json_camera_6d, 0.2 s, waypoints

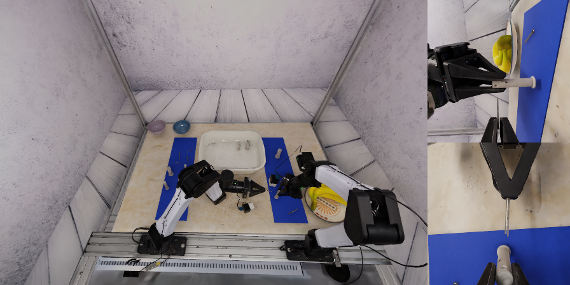R 310 231 835, -44 55 71, 12 -75 65, 13. L 228 223 846, 99 9 -10, 2 65 76, 2. Camera 862, -4 -65 -76
{"right": {"position": [0.310, 0.231, 0.835], "rotation": [-0.889, -0.373, -0.267, 0.119, -0.749, 0.652], "gripper": 0.013}, "left": {"position": [0.228, 0.223, 0.846], "rotation": [-0.131, 0.754, -0.644, 0.016, 0.651, 0.759], "gripper": 0.002}}

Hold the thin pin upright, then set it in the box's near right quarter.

{"right": {"position": [0.307, 0.236, 0.835], "rotation": [-0.881, -0.379, -0.282, 0.109, -0.745, 0.659], "gripper": 0.000}, "left": {"position": [0.237, 0.228, 0.846], "rotation": [-0.130, 0.747, -0.652, 0.005, 0.658, 0.753], "gripper": 0.000}}
